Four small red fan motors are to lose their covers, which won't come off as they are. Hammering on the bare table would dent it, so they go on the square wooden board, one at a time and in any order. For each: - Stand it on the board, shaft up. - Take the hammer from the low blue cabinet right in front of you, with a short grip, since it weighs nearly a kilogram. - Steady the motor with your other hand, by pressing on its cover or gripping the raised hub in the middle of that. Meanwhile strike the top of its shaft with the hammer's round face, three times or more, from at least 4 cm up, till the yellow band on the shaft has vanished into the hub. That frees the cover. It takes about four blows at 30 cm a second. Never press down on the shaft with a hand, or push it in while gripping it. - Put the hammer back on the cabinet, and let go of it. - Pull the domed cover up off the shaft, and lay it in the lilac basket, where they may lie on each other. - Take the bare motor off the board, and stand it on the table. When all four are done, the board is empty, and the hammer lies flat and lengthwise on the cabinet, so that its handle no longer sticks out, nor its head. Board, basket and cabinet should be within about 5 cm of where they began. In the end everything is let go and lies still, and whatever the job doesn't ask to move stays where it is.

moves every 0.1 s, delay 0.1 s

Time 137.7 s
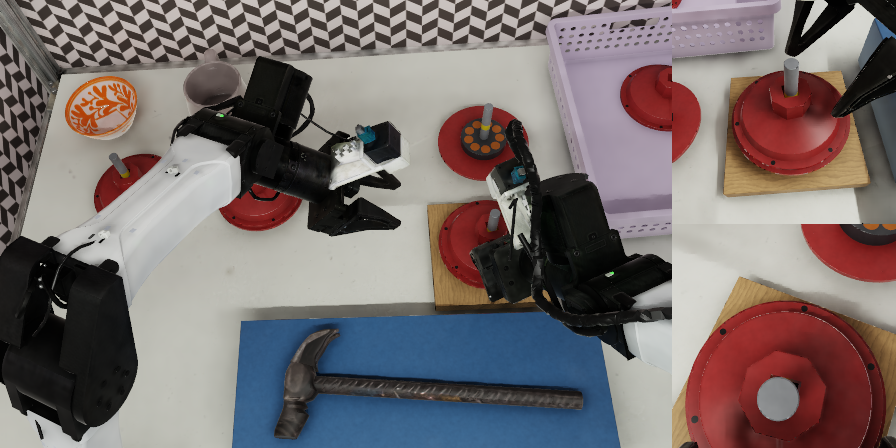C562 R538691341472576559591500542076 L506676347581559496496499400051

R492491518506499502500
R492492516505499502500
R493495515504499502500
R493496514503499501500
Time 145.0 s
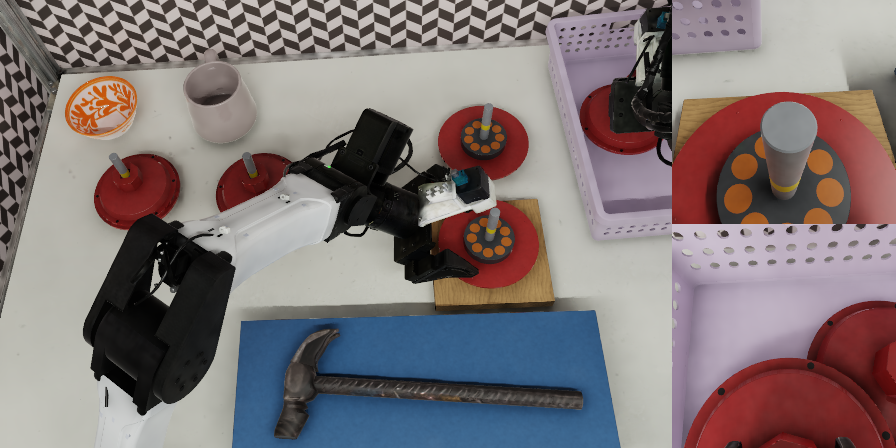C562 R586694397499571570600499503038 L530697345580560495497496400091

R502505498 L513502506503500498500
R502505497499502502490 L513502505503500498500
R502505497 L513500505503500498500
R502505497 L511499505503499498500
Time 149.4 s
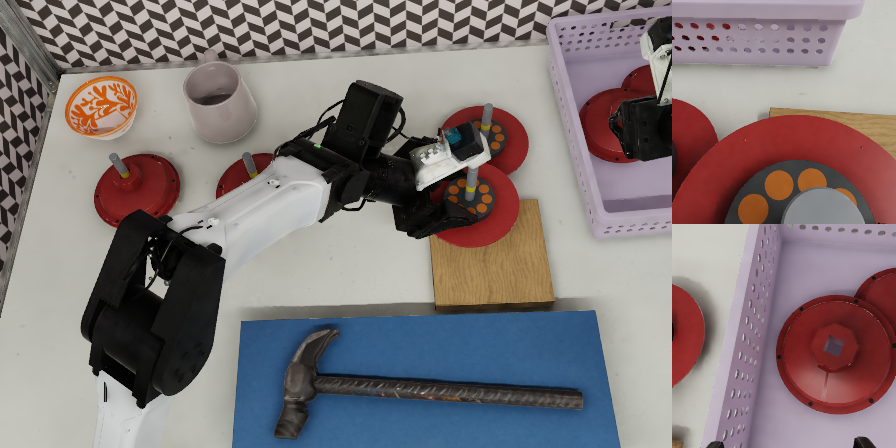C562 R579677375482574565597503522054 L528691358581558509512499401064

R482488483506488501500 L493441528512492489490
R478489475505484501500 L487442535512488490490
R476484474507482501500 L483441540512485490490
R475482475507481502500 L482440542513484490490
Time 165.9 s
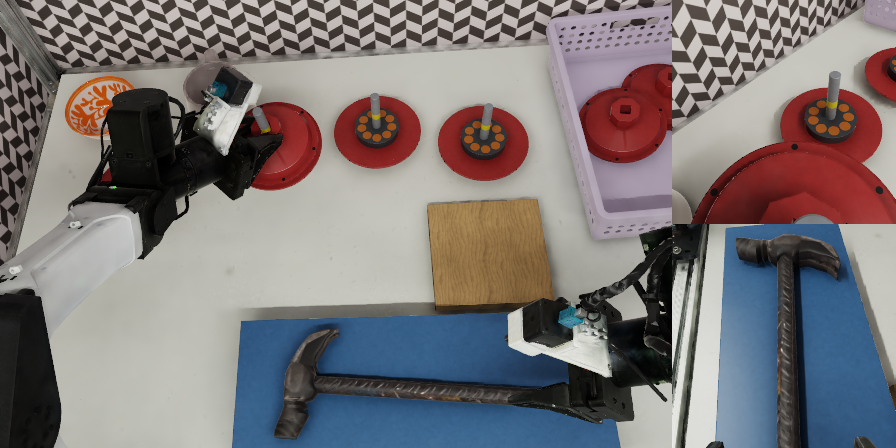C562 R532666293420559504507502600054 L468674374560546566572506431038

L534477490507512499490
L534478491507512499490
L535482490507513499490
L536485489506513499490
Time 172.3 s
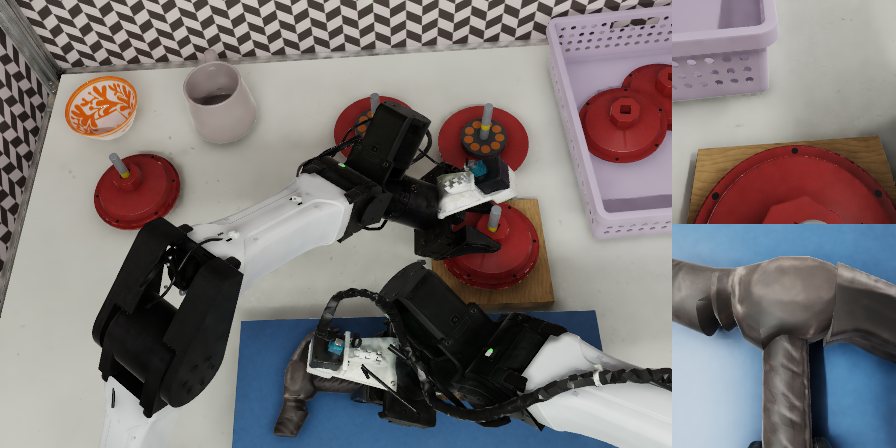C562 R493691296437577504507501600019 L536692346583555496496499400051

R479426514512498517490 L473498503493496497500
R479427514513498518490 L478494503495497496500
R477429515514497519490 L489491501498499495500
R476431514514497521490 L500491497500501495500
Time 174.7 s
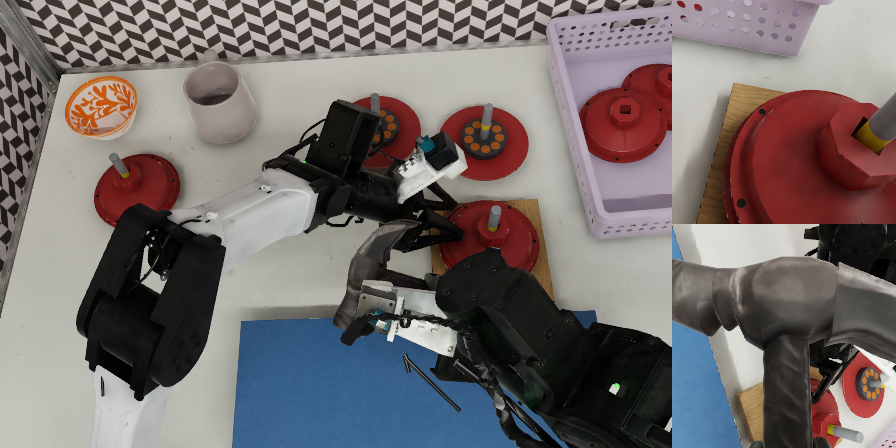C562 R514658312462566565526441576019 L525697352586551496510477403051

R540473533533525489490 L499501502
R542470532534525490490 L499501502
R544468530534526489490 L499501502
R546467529534527489490 L498508501
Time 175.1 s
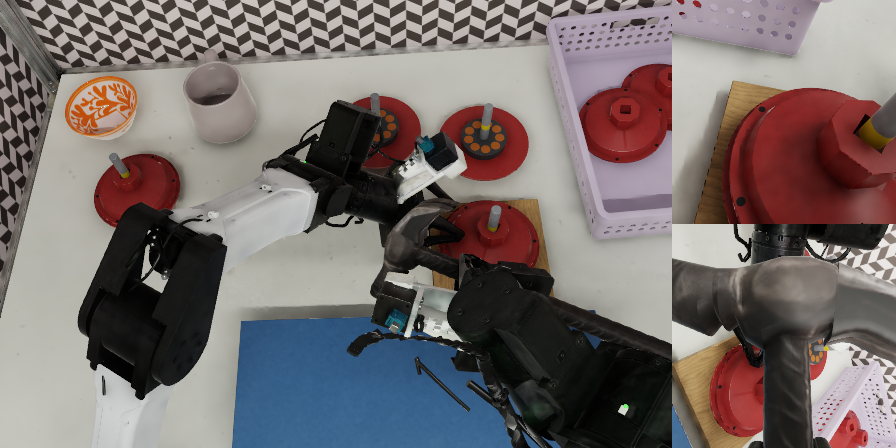C562 R523656317478555580526424559019 L525697352586551496509476403051

R547466528534527489490 L497515500
R549465526533527490490 L497515500
R551464524532527491490 L497515500
R552463522531527493490 L496515500501498502500
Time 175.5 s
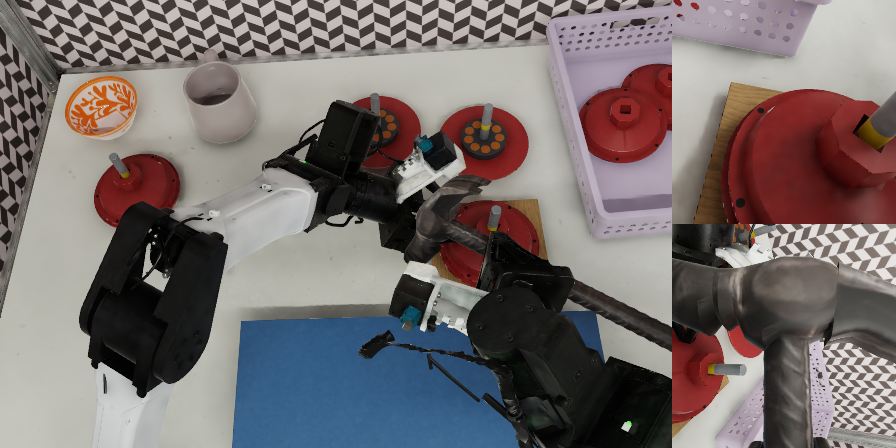C562 R531653323492538592520410539019 L525697352587549495508475404051

R549463519529525495490 L496514500501498503500
R543465514526522498490 L497514499501498504500
R534469508521519500490 L496514499500498505500
R531471506518517502490 L496514499500498505500
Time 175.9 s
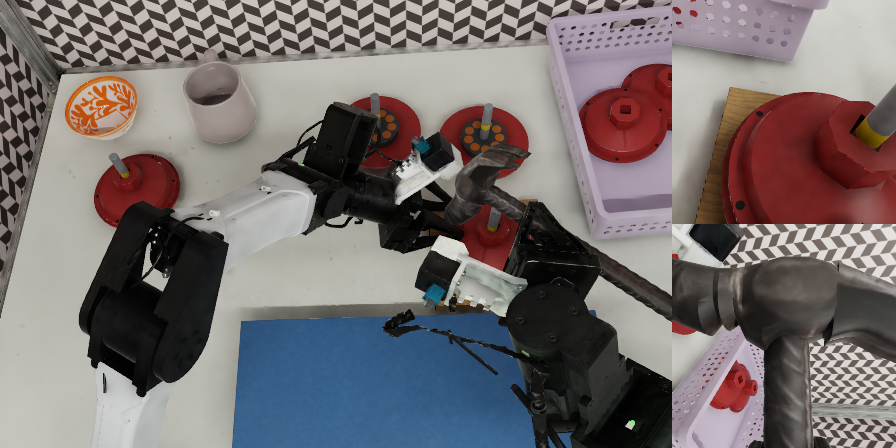C562 R540649328504521598514403520019 L525697352588547495507476403051

R529474504517516503490 L496514500499498505500
R529478504515515503490 L496514499499498505500
R529482502514515503490 L496514499499498505500
R528483502513514503490 L496514499499498505500
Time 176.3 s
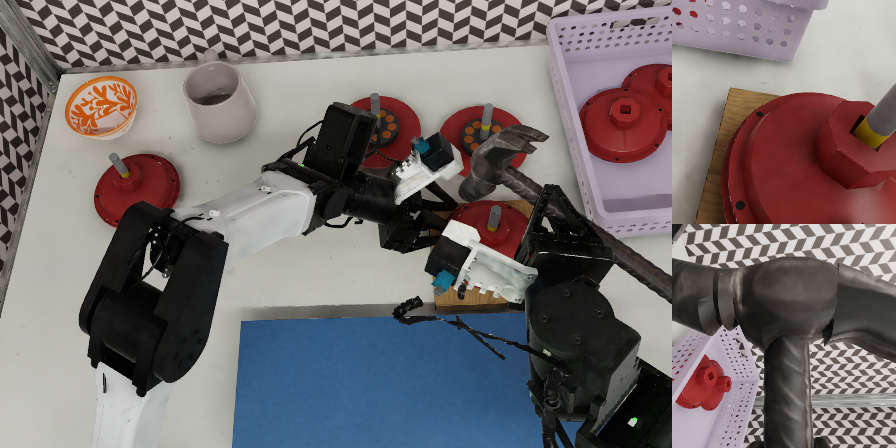C562 R543644331508512599513401511019 L525697352588547495507476403051

R527484501513513503490 L496514499499498505500
R526484501513513503490 L497514499499498505500
R523486500511512504490 L496514499499498505500
R519488499510511505490 L496514499499498505500
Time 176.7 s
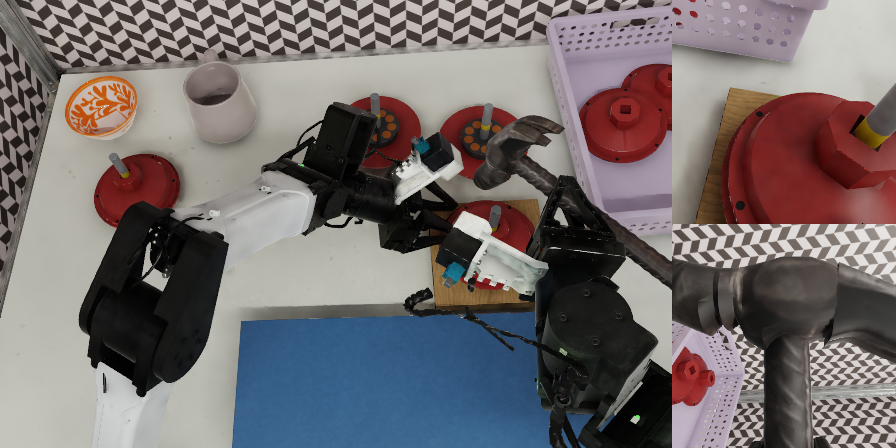C562 R546643332511507599511401506019 L525697352588547495507476403051

R517490498509510505490 L496514499499498505500
R517492498508510505490 L497514499499498505500
R517494498507510505490 L496514499499498505500
R517494498507510505490 L496514499499498505500
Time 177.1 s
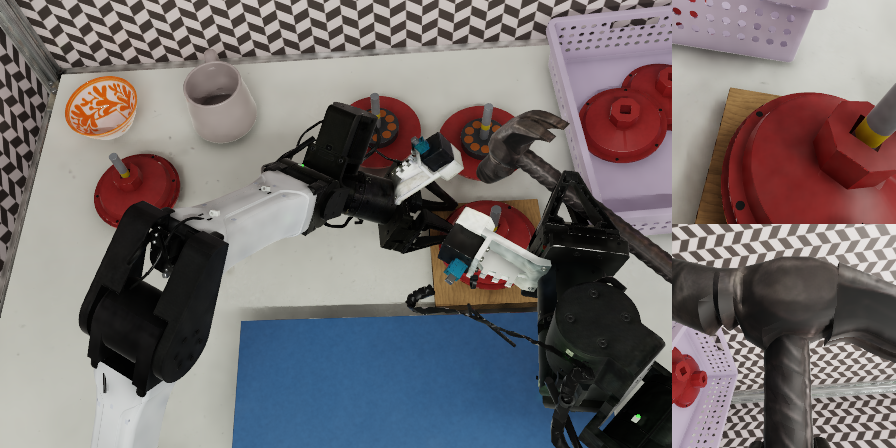C562 R546641332512505599511401503019 L525697352588547495507476403051

R515493498506509505490 L496514499499498505500
R512491499506507505490 L497514499499498505500
R507489499506505506490 L497514499499498505500
R504490500506503505490 L496514499499498505500
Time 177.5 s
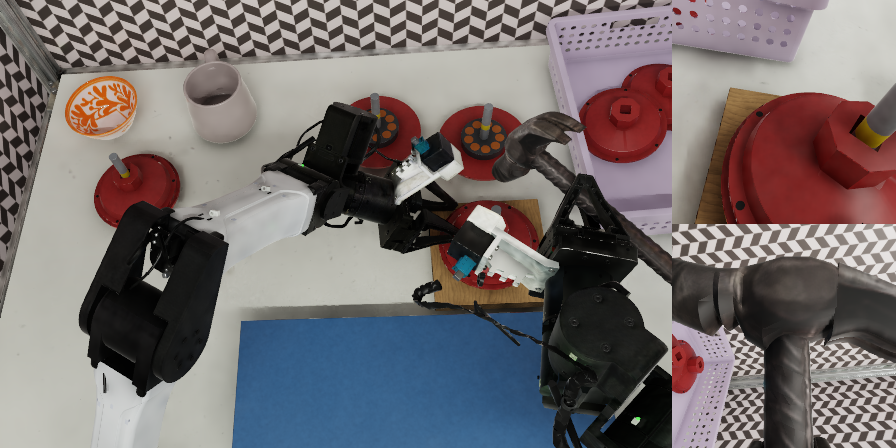C562 R550642331519503598512401501019 L525697352588547495507476403051

R500493500504501504490 L496514500499497505500
R498497501502499502490 L496514500499498505500
R496501501 L496514499499498505500
R496503502 L496514500499497505500
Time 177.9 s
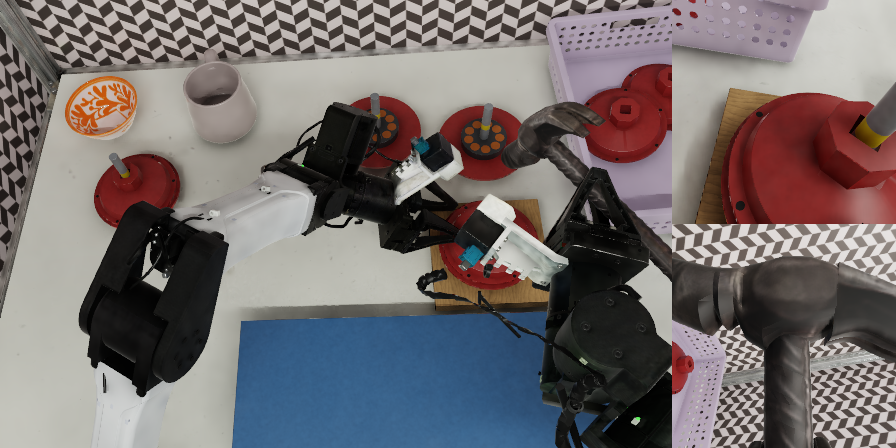C562 R552639331522499598516401495019 L525697352588547495506476403051

R496504501 L496514499499497505500
R497503501 L496514500499497506500
R497502501 L495514500499497506500
R497502501 L495514501499497506500
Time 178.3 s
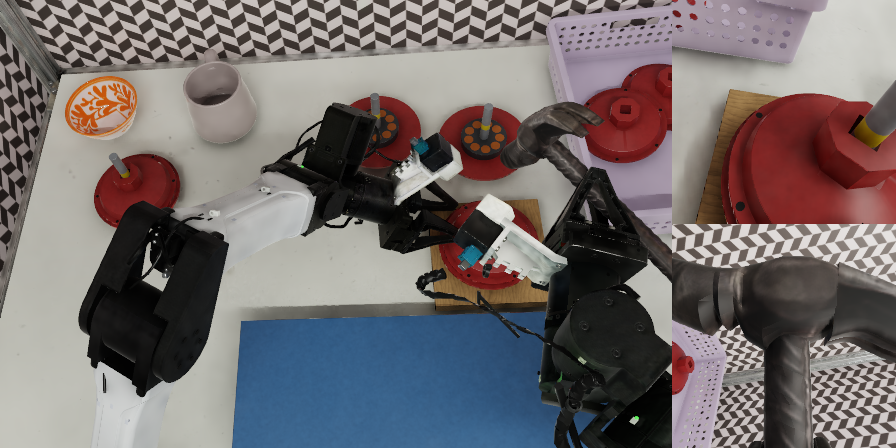C562 R551639331522499598516401495019 L525697352589546495506477403051

R498502501 L495514501499497506500
R499502500 L495514500499497506500
R499502500 L495514500499497506500
L495514500499497506500
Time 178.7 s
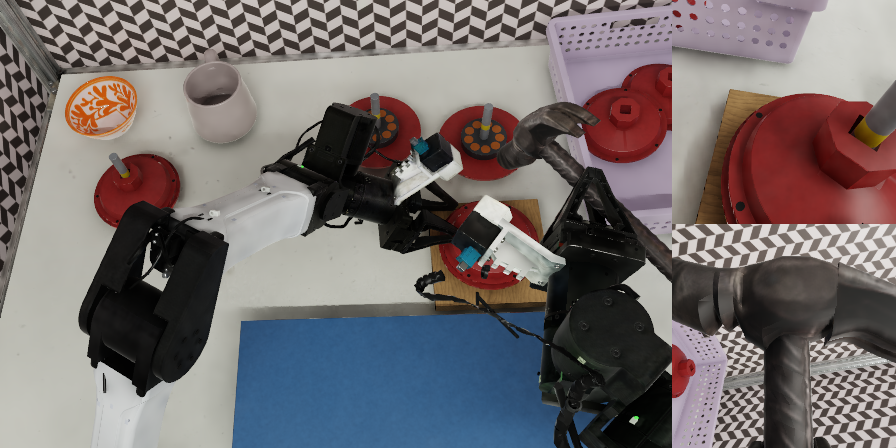C562 R551639332520499598516401496019 L525697352589546495506477403051

L495514500499497506500
L495514500499497506500
L495514500499497506500
L495514500499497506500
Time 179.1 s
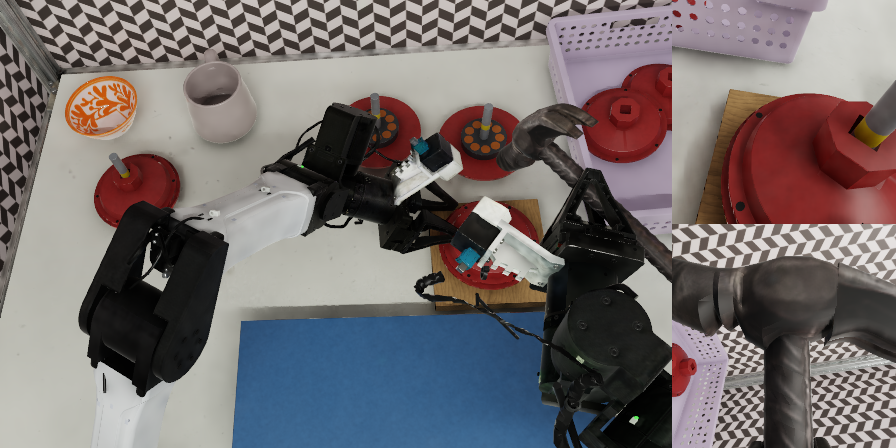C562 R551639332520500598515401497019 L525697352589546495506477403051

L495514500499497506500
R499511498505501499490 L495514500499497506500
R498522496509502497490 L495514501499497506500
R498531497503501496490 L495514500499497506500
R499527498497501498490 L495514500499497506500
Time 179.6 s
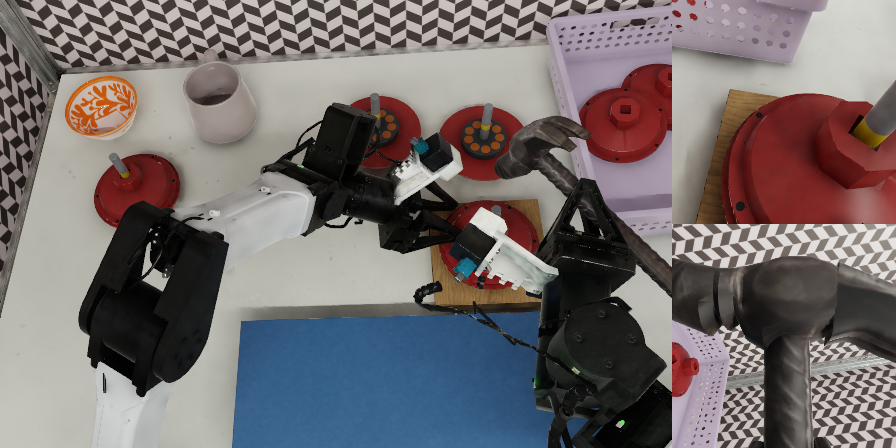C562 R550647332520499598511401496019 L525697352589546495506477403051

R499515496497501498490 L495514500499497506500
R499513495498501497490 L495514500499497506500
R497522496504501494490 L495514500499497506500
R497530498510502492490 L495514500499497506500
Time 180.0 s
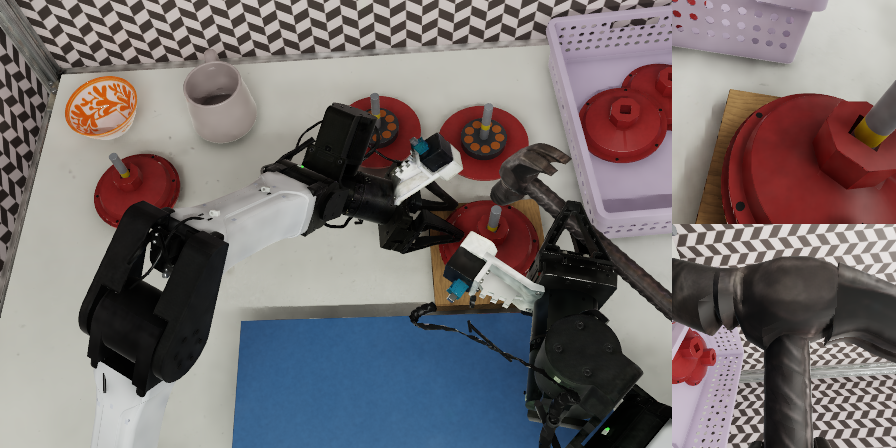C562 R549655331520502598505400501019 L525697352589546495506477403051

R499531499508502494490 L495514500499497506500
R502519497505502499490 L495514500499497506500
R505485495502501501490 L495514500499497506500
R504462495500501503490 L495514501499497506500
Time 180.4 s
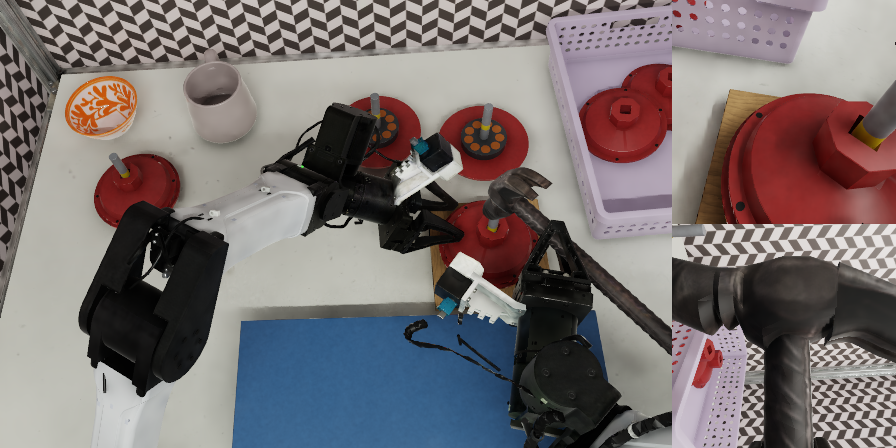C562 R548665332520496598501400496019 L525697352589546495506477403051

R504445495502501505490 L495514501499497506500
R503434496507501509490 L495514500499497506500
R502463500502500510490 L495514500499497506500
R501499502495499507490 L495514500499497506500
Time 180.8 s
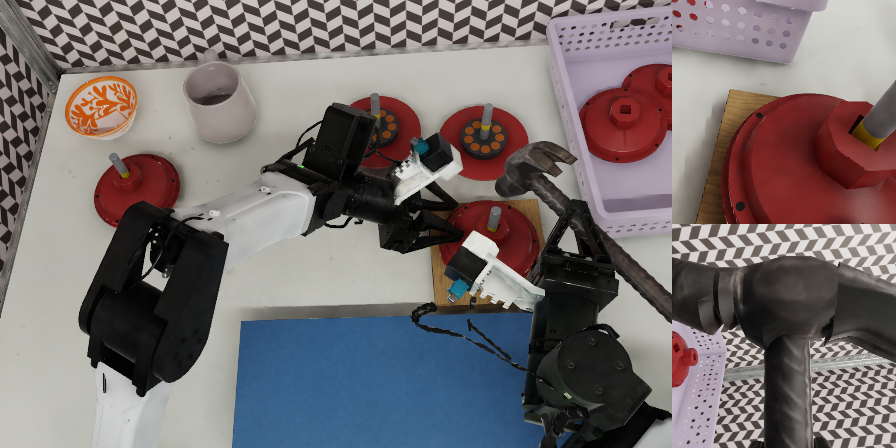C562 R550649330522493597507401491019 L525697352589546495506477403051

R499528501489499498490 L495514500499497506500
R496538500488499492490 L495514500499497506500
R495538500497499490490 L495514500499497506500
R495539500505500490490 L495514500499497506500
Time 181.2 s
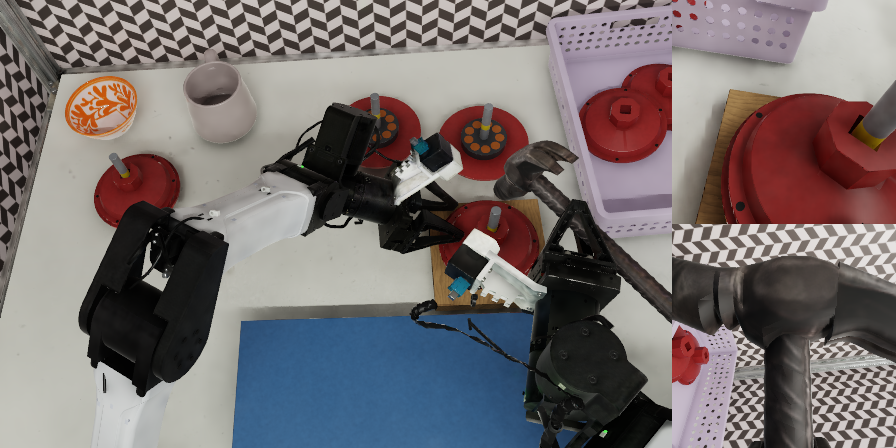C562 R550654331522499598506400498019 L525697352589546495506477403051

R497535500505500493490 L495514500499497506500
R500521499505500498490 L495514500499497506500
R501486497502499501490 L495514501499497506500
R502462496501499503490 L495514501499497506500
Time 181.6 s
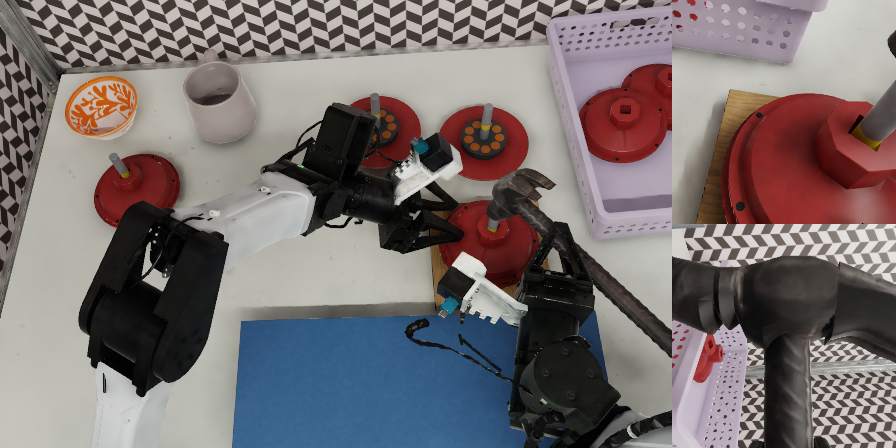C562 R549666332522497597501400496019 L525697352589546495506477403051

R502445496502499505490 L495514500499497506500
R501434497507499509490 L495514500499497506500
R500464501502499509490 L495514500499497506500
R501500503494499507490 L495514500499497506500
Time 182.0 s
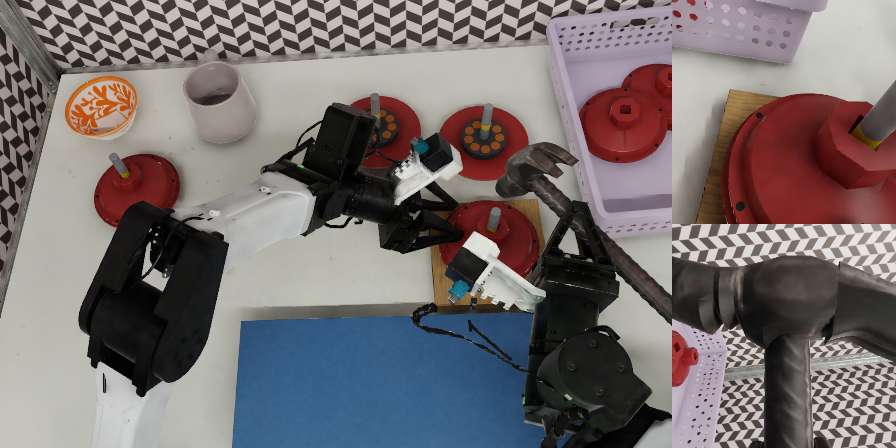C562 R551650330522493597507401491019 L525697352589546495506477403051

R499529502489499498490 L495514500499497506500
R496539500488498492490 L495514500499497506500
R495536500498499490490 L495514500499497506500
R494537500506500490490 L495514500499497506500
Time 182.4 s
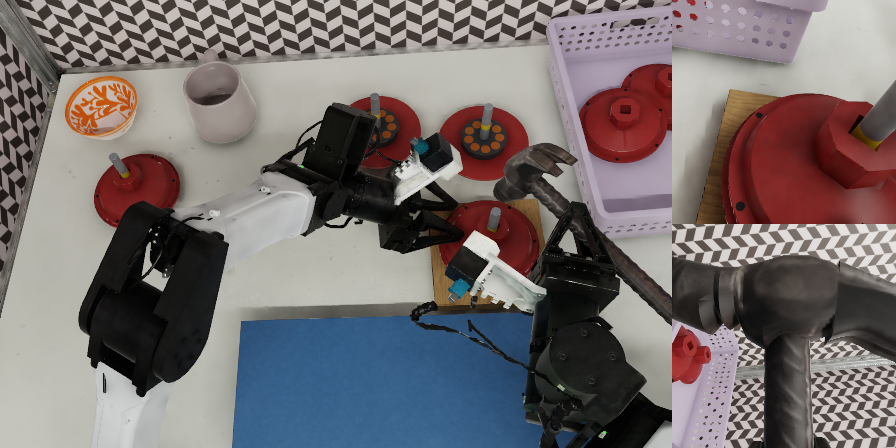C562 R550655331522500598506400498019 L525697352589546495506477403051

R497534501505500493490 L495514500499497506500
R500520499505500499490 L495514500499497506500
R503486496502499501490 L495514500499497506500
R503462497501499503490 L495514500499497506500
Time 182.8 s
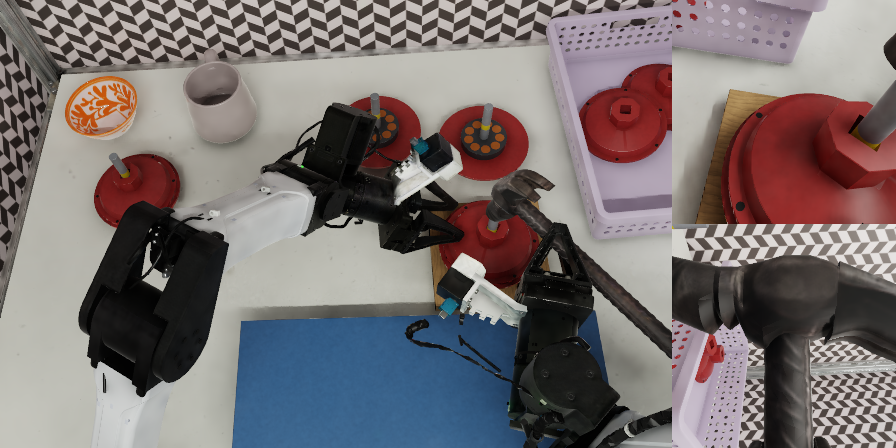C562 R549666332522497598500400496019 L525697352589546495506477403051

R503445496503499505490 L495514501499497506500
R502434497507499509490 L495514500499497506500
R500465501502499509490 L495514500499497506500
R501500504494499507490 L495514500499497506500
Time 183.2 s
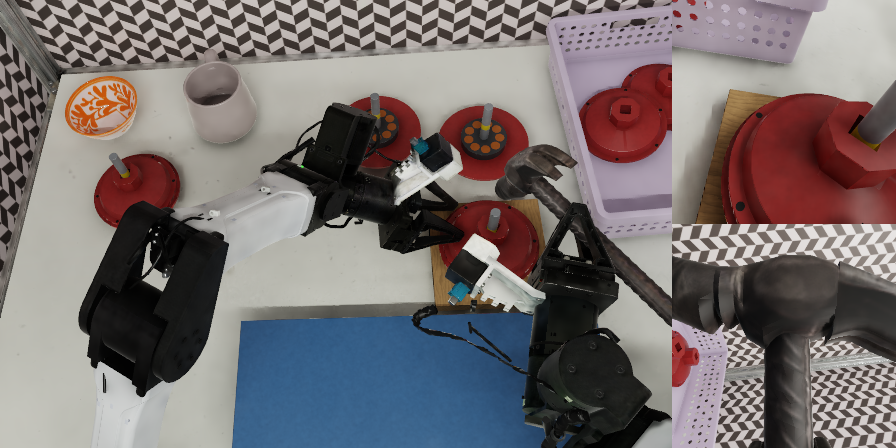C562 R551650330522493597507401491019 L525697352589546495506477403051

R499528503489499498490 L495514500499497506500
R497538501487499492490 L495514500499497506500
R495536500497499491490 L495514500499497506500
R495538500506499490490 L495514501499497506500
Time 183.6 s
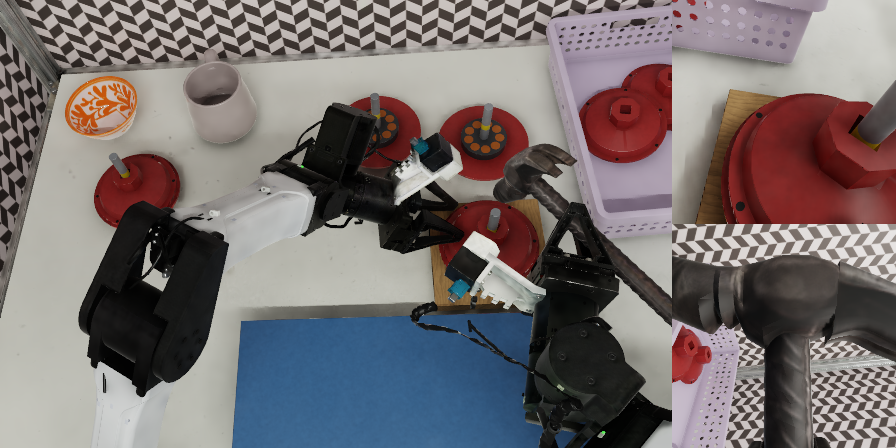C562 R550655331522500598506400498019 L525697352589546495506477403051

R497536500505500493490 L495514500499497506500
R500523499504500498490 L495514500499497506500
R502485497502500501490 L495514500499497506500
R503462497501499503490 L495514500499497506500
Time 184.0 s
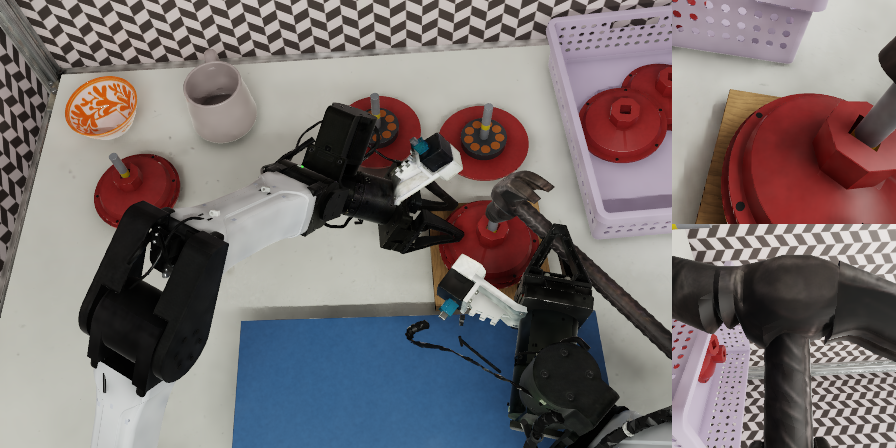C562 R549667332522497598501400497019 L525697352589546495506477403051

R504445496503499505490 L495514500499497506500
R502434497507499509490 L495514500499497506500
R498454500506499507490 L495514501499497506500
R497480502 L495514500499497506500
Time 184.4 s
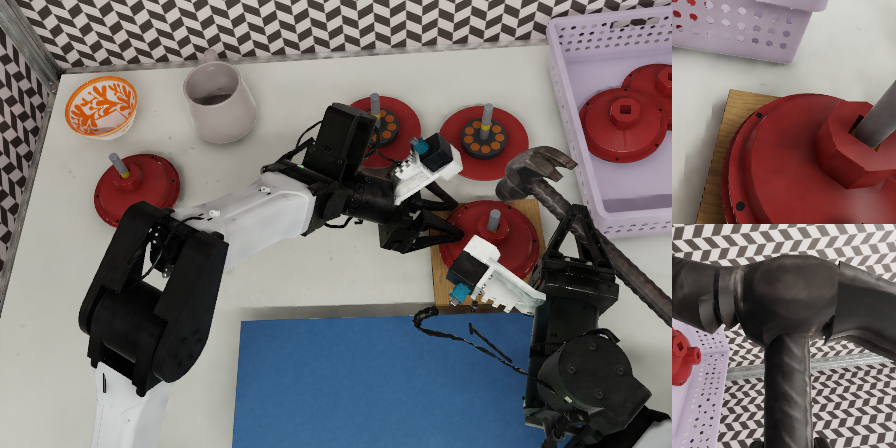C562 R551651330522493597507401491019 L525697352589546495506477403051

R497499502 L495514500499497506500
R497502502497499498490 L495514500499497506500
R498498501 L495514501499497506500
R498496501 L495514500499497506500
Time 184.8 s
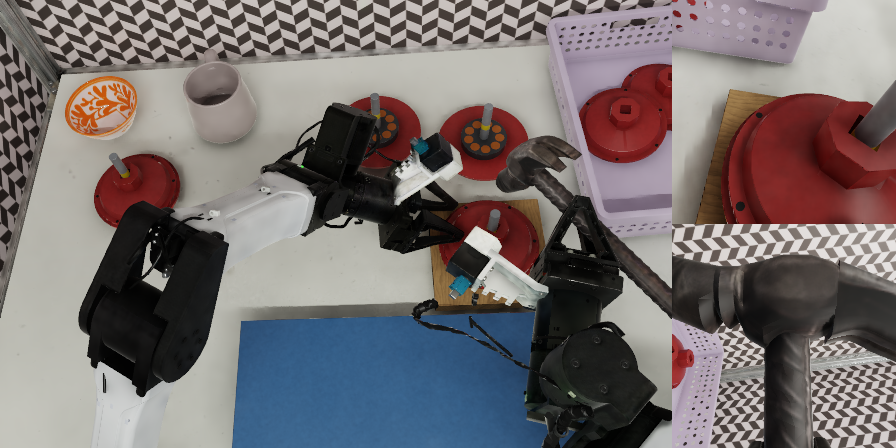C562 R551650330522494597506400492019 L525697352589546495506477403051

R498493501 L495514500499497506500
R498491500502499503490 L495514500499497506500
R498491500503499503490 L495514500499497506500
R499491500503499503490 L495514500499497506500
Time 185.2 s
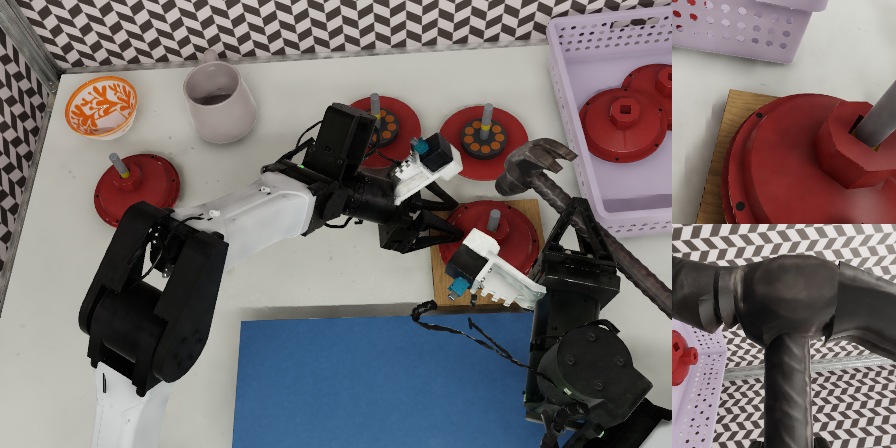C562 R550651331522495597505400494019 L525697352589546495506477403051

R500493500502499502490 L495514500499497506500
R500494500 L495514500499497506500
R500495500 L495514500499497506500
R500498500 L495514501499497506500
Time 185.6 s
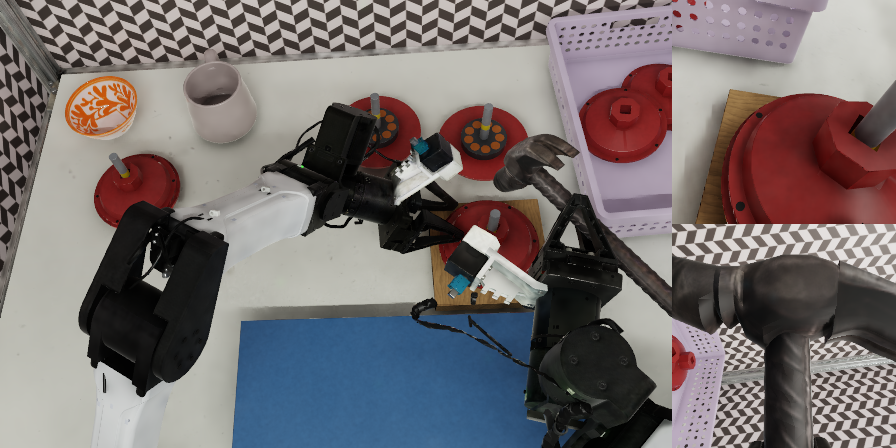C562 R550649331521494598507401492019 L525697352589546495506477403051

L495514500499497506500
L495514500499497506500
L495514500499497506500
R491507494495499502490 L495514500499497506500
R483513488489498505490 L495514501499497506500
R477517483483496507490 L495514500499497506500
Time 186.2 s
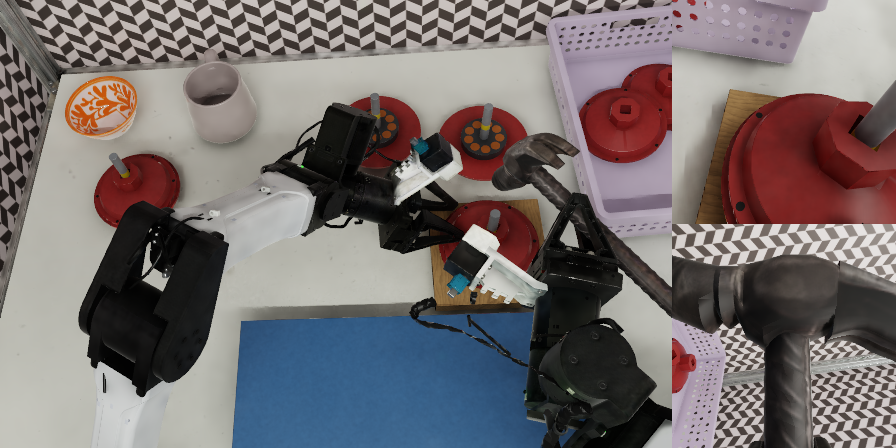C562 R549649330520495598509401493019 L525697352589546495506477403051

R475522481479495507490 L495514500499497506500
R480528481475496506490 L495514500499497506500
R482536481473496504490 L495514501499497506500
R484540482471495502490 L495514500499497506500
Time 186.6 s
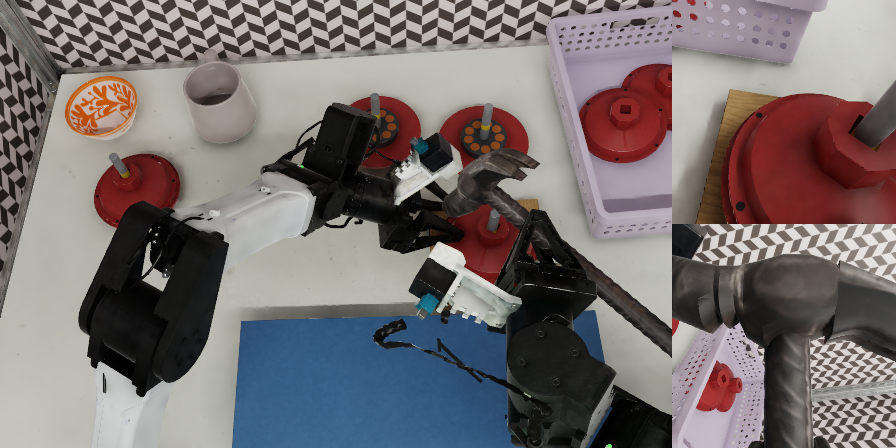C562 R538648325508512599522403510019 L525697352589546495506477403051

R486540481472494502490 L495514500499497506500
R487536482473493502490 L495514500499497506500
R487533483474494502490 L495514500499497506500
R486530484475493502490 L495514500499497506500
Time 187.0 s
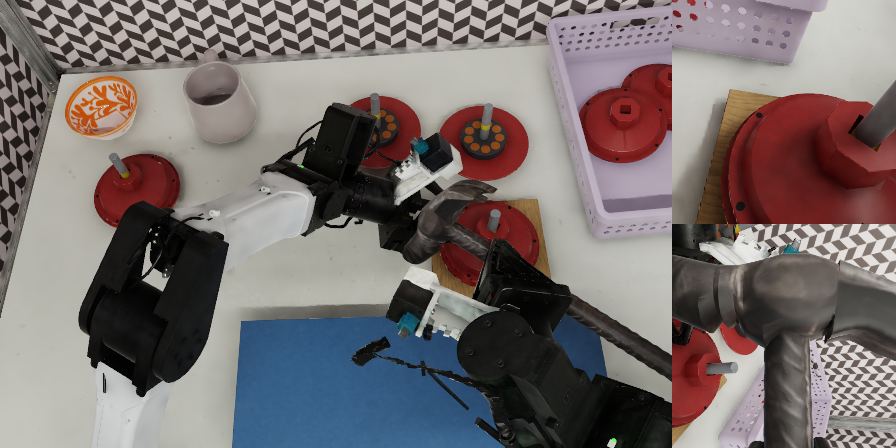C562 R529655320492537592527412538019 L525697352589546495506477403051

R485529485476493502490 L495514500499497506500
R484529486476493502490 L495514500499497506500
R484530486477493502490 L495514501499497506500
R484528486477492502490 L495514500499497506500
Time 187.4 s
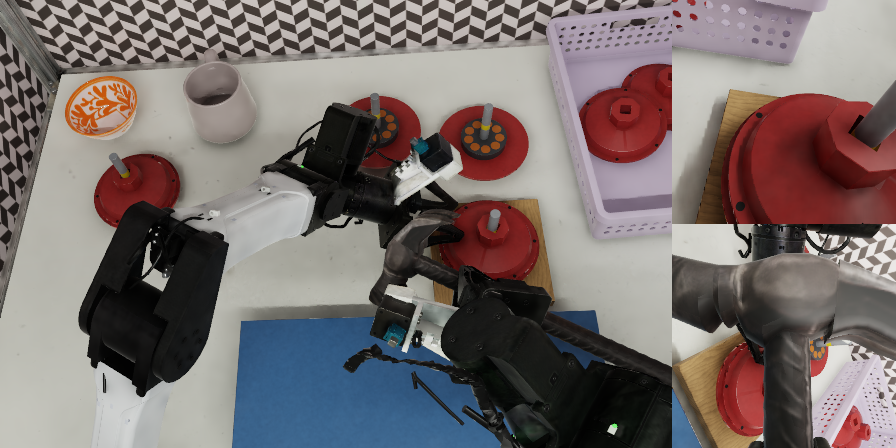C562 R521660314476557579528426561019 L525697352589546495506477403051

R485527487477492503490 L495514500499497506500
R485525488477492503490 L495514500499497506500
R483525487478492504490 L495514501499497506500
R481525484478491504490 L495514501499497506500
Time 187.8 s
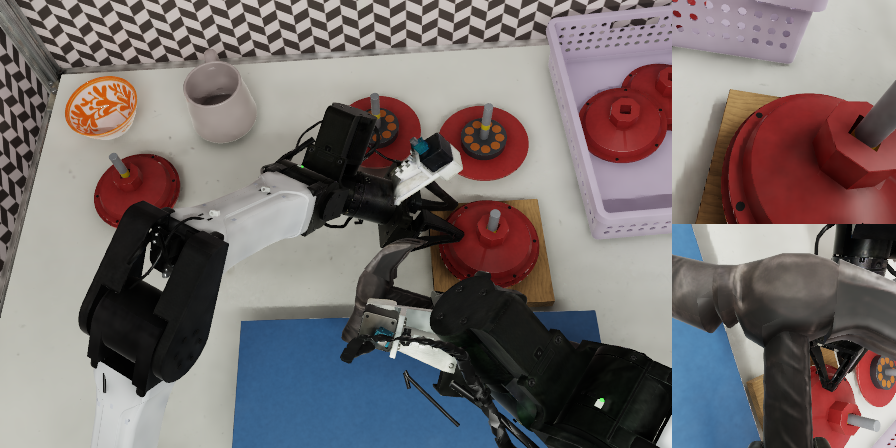C562 R514666310462570561525445580019 L525697352589546495506477403051

R479525482477490504490 L495514500499497506500
R479525481476490504490 L495514500499497506500
R478525481476490504490 L495514500499497506500
R478526479476490505490 L495514500499497506500
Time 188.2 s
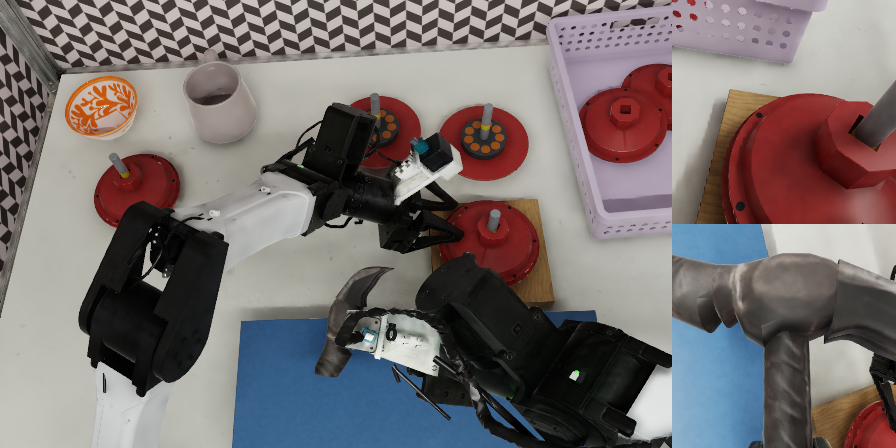C562 R507671305451577540519465592019 L525697352589546495506477403051

R477527477475489505490 L495514500499497506500
R476529477475489505490 L495514500499497506500
R475528478477489506490 L495514500499497506500
R478529483482492505490 L495514500499497506500
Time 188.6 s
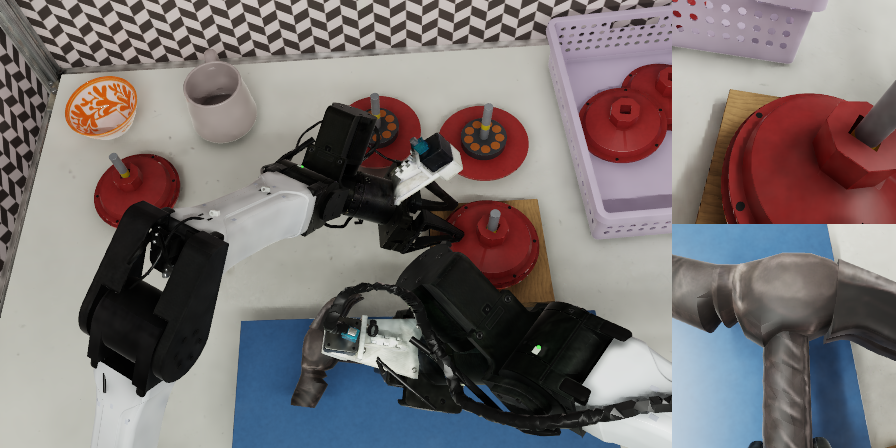C562 R499677299443580518511486598019 L525697352589546495506477403051

R482527487487494504490 L495514500499497506500
R487526490490496503490 L495514500499497506500
R493523490492497501490 L495514500499497506500
R499522489492497499490 L495514500499497506500
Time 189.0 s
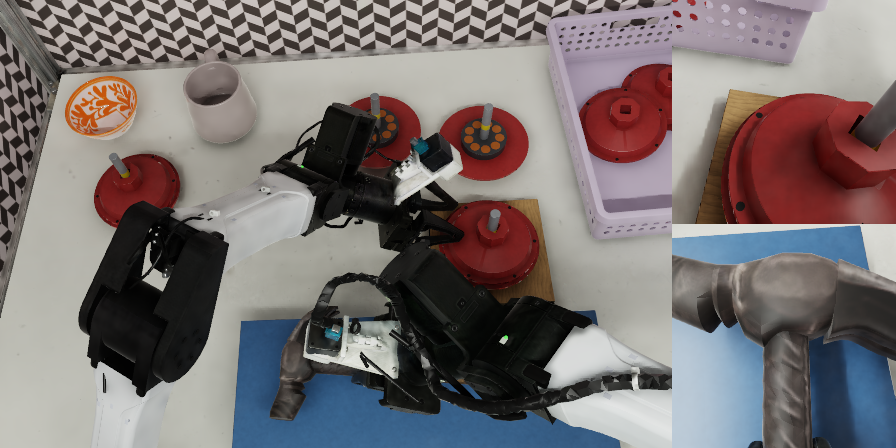C562 R493681299438577510508494599019 L525697352589546495506477403051

R503522487492498497490 L495514500499497506500
R506523487491498496490 L495514500499497506500
R507524487491498495490 L495514500499497506500
R507524487491498495490 L495514501499497506500
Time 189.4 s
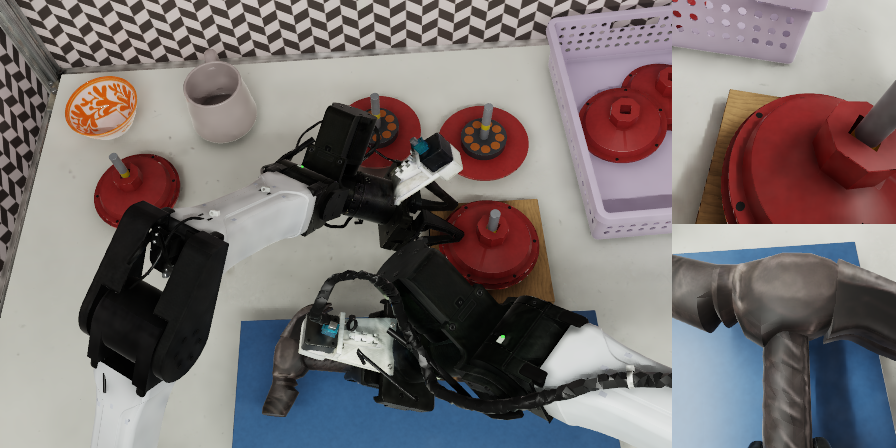C562 R492680299436576510508494600019 L525697352589546495506477403051

R506527487492498495490 L495514500499497506500
R506524490494498496490 L495514500499497506500
R504518494497499498490 L495514500499497506500
R501511498 L495514501499497506500
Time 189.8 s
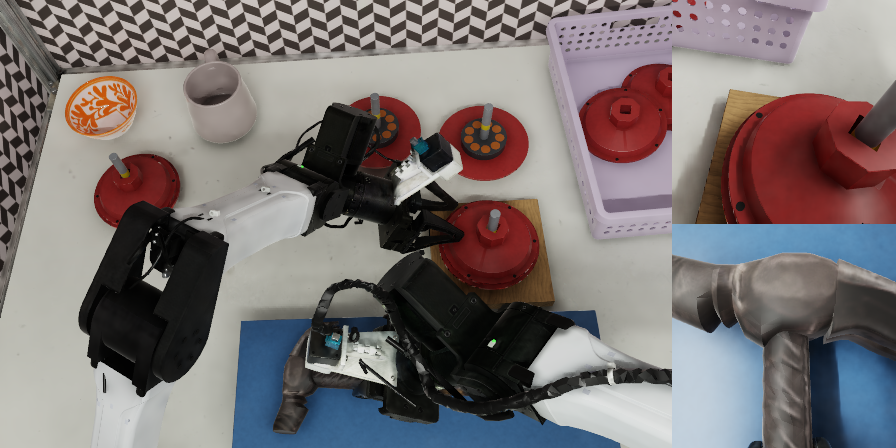C562 R494688296439579504507500600019 L525697352589546495506477403051

R498504499 L495514500499497506500
R498505500 L495514500499497506500
R499507499 L495514500499497506500
R500511499 L495514500499497506500
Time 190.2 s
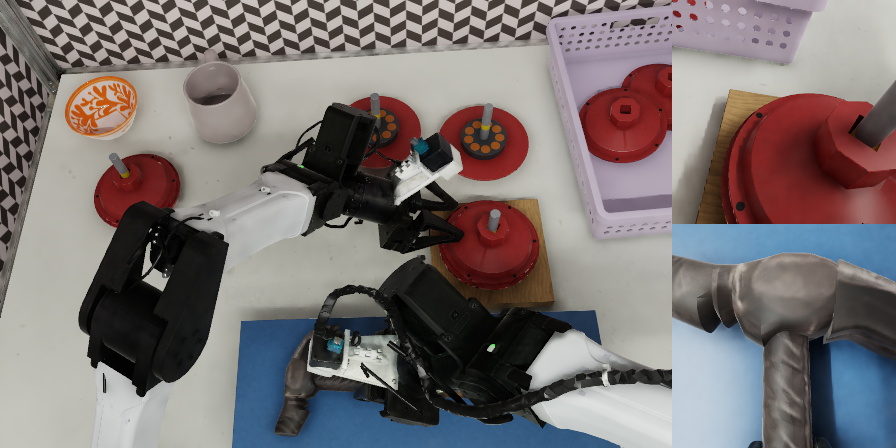C562 R494689296438579504507500600019 L525697352589546495506477403051

R501510498 L495514500499497506500
R501507498 L495514500499497506500
R502503498 L495514500499497506500
R502503498 L495514500499497506500
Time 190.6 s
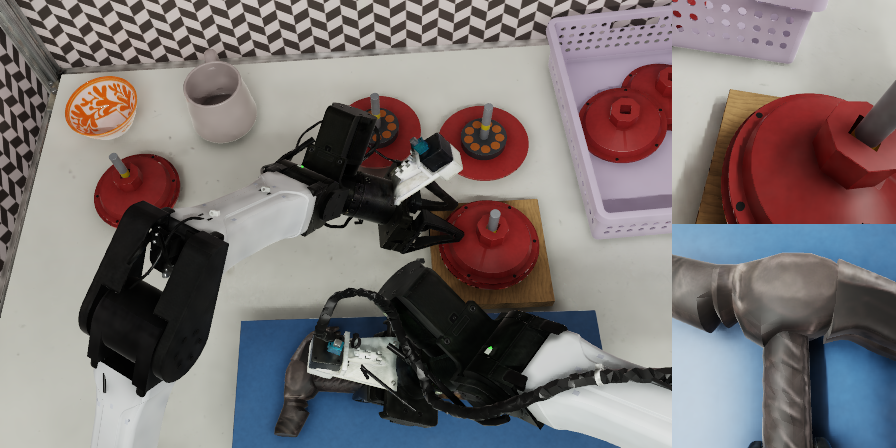C562 R493691296438578504506500600019 L525697352589546495506477403051

R502503498 L495514500499497506500
R502503498 L495514500499497506500
R502503498 L495514500499497506500
R502503498 L495514500499497506500
R502502498 L495514501499497506500
R502502498 L495514500499497506500
R502502498 L495514500499497506500
R502502499 L495514500499497506500
R502502498 L495514501499497506500
R502502498 L495514500499497506500
R502502498 L495514500499497506500
R502502499 L495514500499497506500
R502502499 L495514500499497506500
R502502499499500499540 L495514500499497506500
R502502498499500499540 L495514500499497506500
R503503498499500498532 L495514500499497506500
